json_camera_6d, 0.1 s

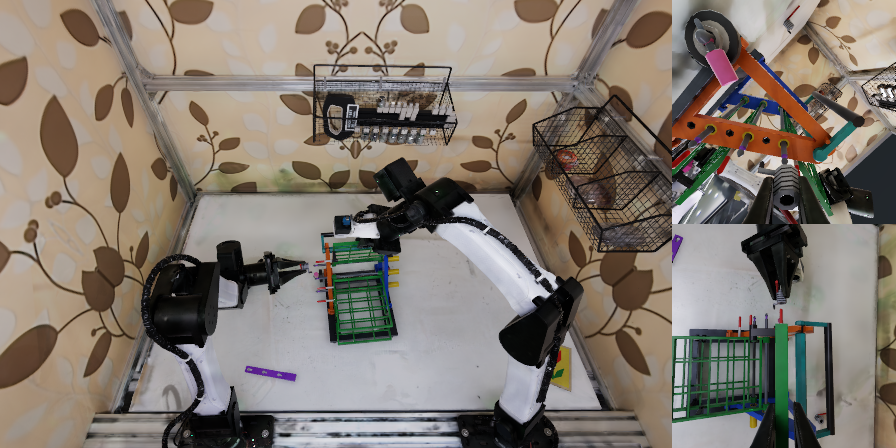R 57 40 783, -52 36 78, -9 -92 37, 12. L -92 112 908, 97 -14 21, -12 -99 -10, 16. Camera 898, 0 -63 -77
{"right": {"position": [0.057, 0.040, 0.783], "rotation": [-0.851, -0.125, -0.510, -0.087, -0.924, 0.372], "gripper": 0.012}, "left": {"position": [-0.092, 0.112, 0.908], "rotation": [-0.225, -0.074, 0.972, -0.120, -0.987, -0.103], "gripper": 0.016}}

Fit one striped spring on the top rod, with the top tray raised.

{"right": {"position": [0.059, 0.045, 0.784], "rotation": [-0.853, -0.129, -0.505, -0.093, -0.915, 0.392], "gripper": 0.011}, "left": {"position": [-0.092, 0.112, 0.908], "rotation": [-0.225, -0.073, 0.972, -0.120, -0.987, -0.102], "gripper": 0.000}}
